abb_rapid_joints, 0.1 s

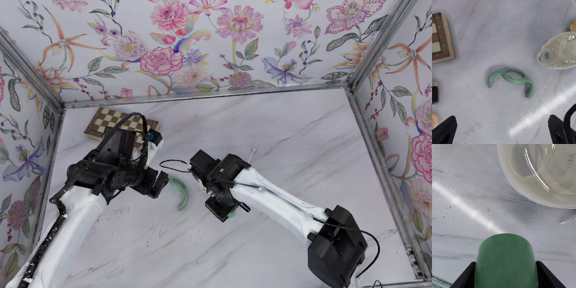R joints 44 118 100 -73 0 2, 278 -28 102, 0 -1 -100, 68 -74 1, 57. L joints -17 92 82 -55 9 16, 361 171 193, 38 -26 -89, -56 -83 0, 92. Camera 50 2 902, 47 -2 -88, -8 -100 -2
T_ROB_R: MoveAbsJ [44.4,118.0,100.5,-73.2,0.4,2.2], vmax, fine, tool0;
T_ROB_R: g_MoveTo 57.4;
T_ROB_L: MoveAbsJ [-16.7,92.2,82.0,-54.8,9.1,15.9], vmax, fine, tool0;
T_ROB_L: g_MoveTo 92.3;

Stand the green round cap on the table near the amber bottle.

T_ROB_R: MoveAbsJ [49.2,120.0,95.9,-66.9,-0.2,5.0], vmax, fine, tool0;
T_ROB_R: g_MoveTo 51.4;
T_ROB_L: g_MoveTo 93.2;
